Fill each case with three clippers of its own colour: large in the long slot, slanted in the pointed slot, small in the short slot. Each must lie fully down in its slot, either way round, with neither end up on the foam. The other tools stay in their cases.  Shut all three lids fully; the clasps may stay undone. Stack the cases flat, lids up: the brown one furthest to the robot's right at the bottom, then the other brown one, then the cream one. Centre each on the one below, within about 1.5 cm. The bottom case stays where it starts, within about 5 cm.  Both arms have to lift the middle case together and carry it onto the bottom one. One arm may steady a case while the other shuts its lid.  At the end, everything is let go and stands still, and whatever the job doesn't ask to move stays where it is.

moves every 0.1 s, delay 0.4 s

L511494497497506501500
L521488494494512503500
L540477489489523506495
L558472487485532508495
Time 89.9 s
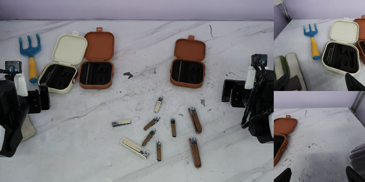C553 R577667381509547588600498491094 L420664375489540591599507509095

L571480481479539510486
L576495473473542511489
L577511466469542513479
L576516462469542513485
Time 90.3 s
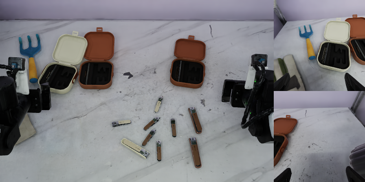C553 R577667381509547588600498491094 L426657374498543590599510498092

L575514461471542513476
L573513461472542513484
L571510461473541513477
L569507461475540512486
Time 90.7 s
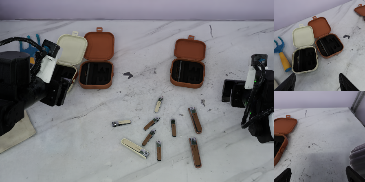C553 R577667381509547588600498491094 L450649370527558577589516457069

L556505465478534510485
L542505467481529508492
L521505474486518506495
L508504480490511503500
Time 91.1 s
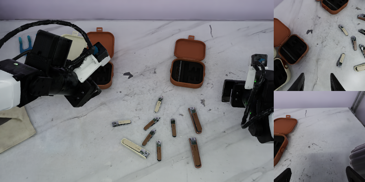C553 R577667381509547588600498491094 L475649363544578545561511421040

L501503484493506502500
L501501489495504500500
L502499493497503499500
L503498495498502499500
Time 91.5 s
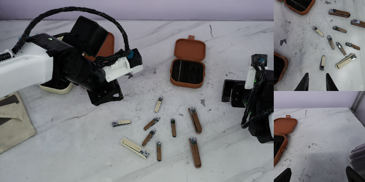C553 R577667381509547588600498491094 L488650357546586522538503408029

L503498495498502499500
L503498495498502499500
L503498495498502499500
L503498495498502499500
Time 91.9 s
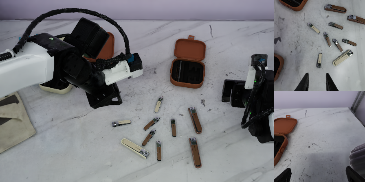C553 R577667381509547588600498491094 L487651355545587518536501407028

L503498495498502499500
L503498496
L503498497
L502498499
L502499499
L502499500
L502499500
L502499500
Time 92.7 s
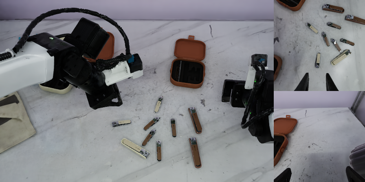C553 R577667381509547588600498491094 L488651354546587516535499406028

L502499500
hold
L502499500
hold
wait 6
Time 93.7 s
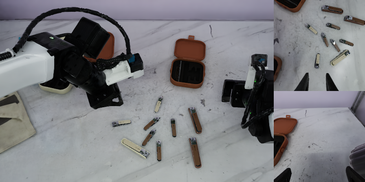C553 R577667381509547588600498491094 L488651353546587516534499406028

hold
R488500493497499501494 L499512501501502499500
R476499485494498501494 L498524502502503499500
R457498473488497502485 L497541504504505498508
R444496464485497503488 L496554505505507498508
R440499457480499503481 L497551509507507497509
R441502454477501503487 L498542513509506495500
R444504453476502502481 L501522513509504495500
R447505451476503501488 L502508511508503495500
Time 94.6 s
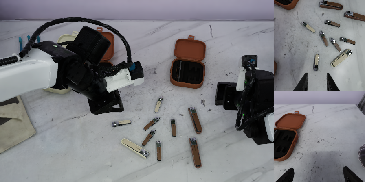C553 R567666377503553585600499497081 L488658352547587514530499405033

R450507451476504501482 L502499508506501496500
R452506452477504500488 L500500505504500497500
R470518464481505499491 L497502502
R487530474486506497500 L496503500
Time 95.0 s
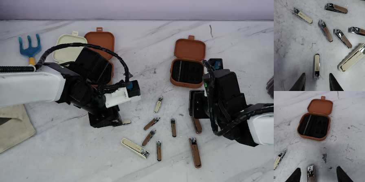C553 R542664364493568573600504507057 L487672353549586513524501403039

R503526485491507497500 L495503500
R505515493496505498500 L495503499
R504505496499503499500 L495503499
R503503497 L495503499
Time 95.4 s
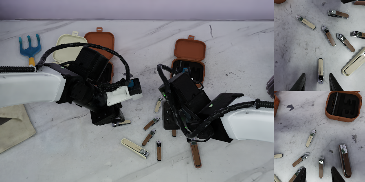C553 R524666352488580559599508509041 L489671355551584516523504403039

R503502497 L495503499
R503502497 L495503500
R503502497 L496502500
R502502498 L499499501
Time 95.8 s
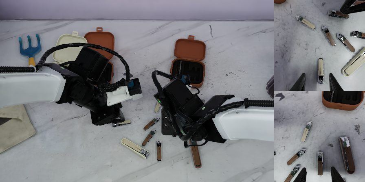C553 R524671350492583555600507504041 L489671355552584516523504403039

R502501498 L500498501
R502501498
R502501498
R502501498
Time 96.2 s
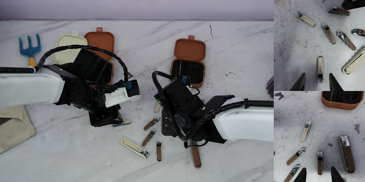C553 R524671350492583555600507504041 L487672355551584516524504403039

R502501498
R502501498
R503501499
R502500500 L500498501
R502500500 L500498501
L500498501
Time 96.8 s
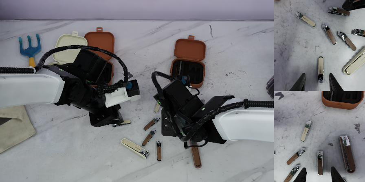C553 R524671350492583555600507504041 L487672355551584516524504403039

L500498500
L500498500
L500498500
L500498500
L500497501
L500498501
hold
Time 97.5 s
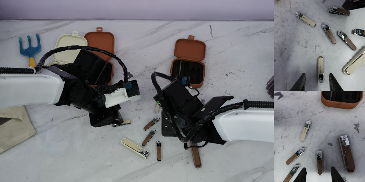C553 R524671350492583555600507503041 L487672355552584516524504403039

hold
hold
R498508502498500498500 L502506500498500501500
R496516504496501496500 L505513500496500502500
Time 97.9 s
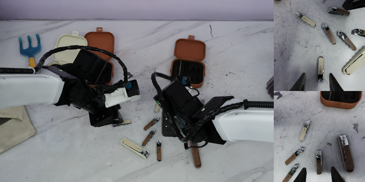C553 R525671350493583555600506503041 L487672355552584517524504403039

R496521505495501495500 L505518499495500503500
R495519505496500496500 L505523499493499504500
R496512504497500497500 L504520499494499504500
R496508504 L504516500495499503500
R496503505 L504511500497499502500
R496501504 L504508500498499502500
R496499505 L504506501
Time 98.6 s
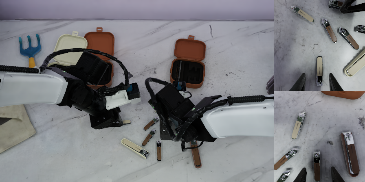C553 R525678349499587549600500502041 L487676354550586513524501403039

R496499505 L504506501
R496499505 L503506501
R496499505 L503506501
R496499505 L503506501
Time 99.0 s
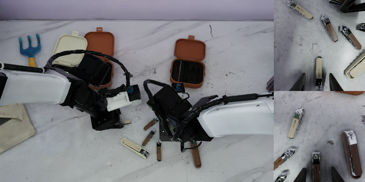C553 R525680349500588548600498502041 L487678354549586512524500403039

R496499505 L503506501
R496498504 L503506501
R497498503 L502505502
R498498502 L501503503
R498499502 L500502503
R498499502 L500502503
R499499502 L500502502
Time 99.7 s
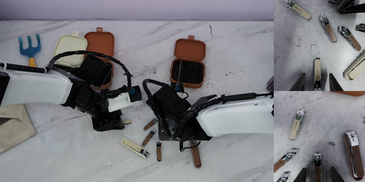C553 R525680350500588548600499502041 L488679353549587511524499403039

R499499502 L500502502
R499499502 L500502502
R499499502 L500502502
R499499502 L500502502
R499499501 L499502502
L499502501
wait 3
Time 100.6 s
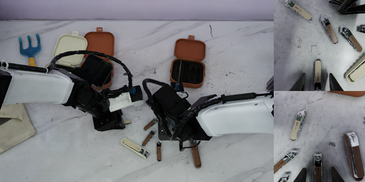C553 R525680350500587549600499502041 L488679354548587511524499403039

R500500501500500499466 L499501500499500500467
R500500500500500499466 L499501500499500500467
R500500500500500499482 L500500500499500500483
hold
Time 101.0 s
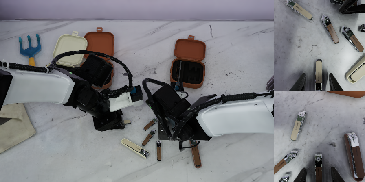C553 R524680350500587549600499502041 L488679354548587511525499403039

hold
hold
hold
hold
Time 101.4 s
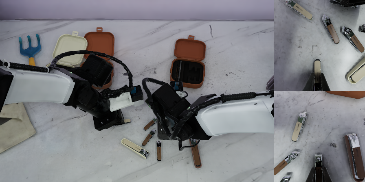C553 R524680351500587549600499502011 L488679354548587511525499403011

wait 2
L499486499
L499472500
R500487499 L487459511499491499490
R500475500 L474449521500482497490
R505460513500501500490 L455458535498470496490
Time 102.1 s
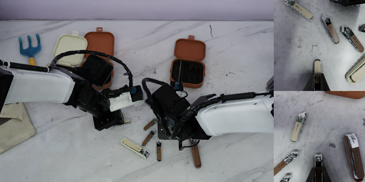C553 R524680351500587549600499502011 L488680354548587511525499403011

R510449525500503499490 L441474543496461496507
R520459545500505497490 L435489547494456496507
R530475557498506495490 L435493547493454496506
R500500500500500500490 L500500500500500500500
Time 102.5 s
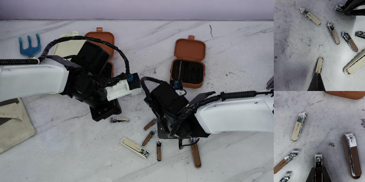C553 R524677351501588548600497502011 L485670359548587514534497406000

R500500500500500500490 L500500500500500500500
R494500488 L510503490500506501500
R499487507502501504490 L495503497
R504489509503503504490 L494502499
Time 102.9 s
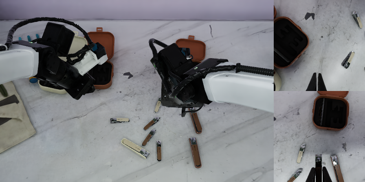C553 R528663367505585552600498493011 L466665374542586529569491428003

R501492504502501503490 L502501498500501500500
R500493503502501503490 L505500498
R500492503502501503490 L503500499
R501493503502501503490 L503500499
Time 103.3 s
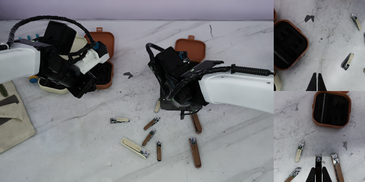C553 R527665364506586550600495496010 L468665373543586528566491426003

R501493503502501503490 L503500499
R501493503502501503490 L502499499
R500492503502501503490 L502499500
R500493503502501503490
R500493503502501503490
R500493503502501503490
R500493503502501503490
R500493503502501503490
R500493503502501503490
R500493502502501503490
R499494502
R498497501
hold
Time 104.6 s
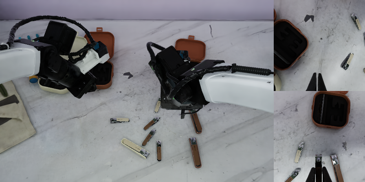C553 R527665364506586550600496496010 L469665373543586528566491426003

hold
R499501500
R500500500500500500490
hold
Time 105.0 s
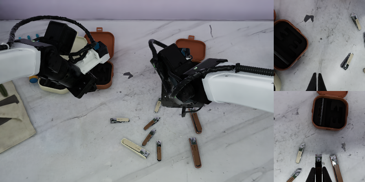C553 R527663365505585552600497495010 L469665372543586528566491426003

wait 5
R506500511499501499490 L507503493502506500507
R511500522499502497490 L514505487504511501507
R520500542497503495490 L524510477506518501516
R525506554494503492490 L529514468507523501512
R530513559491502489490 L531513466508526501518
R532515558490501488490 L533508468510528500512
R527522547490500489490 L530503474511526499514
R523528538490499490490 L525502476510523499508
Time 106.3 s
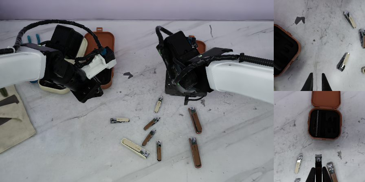C553 R531660375508584554599498489010 L474667369544586525558494419017

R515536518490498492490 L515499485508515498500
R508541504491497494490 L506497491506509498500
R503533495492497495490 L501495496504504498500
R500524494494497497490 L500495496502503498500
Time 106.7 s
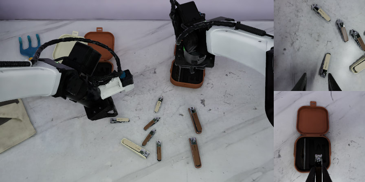C553 R542660397517585551598491482011 L484672358548586518535500406037

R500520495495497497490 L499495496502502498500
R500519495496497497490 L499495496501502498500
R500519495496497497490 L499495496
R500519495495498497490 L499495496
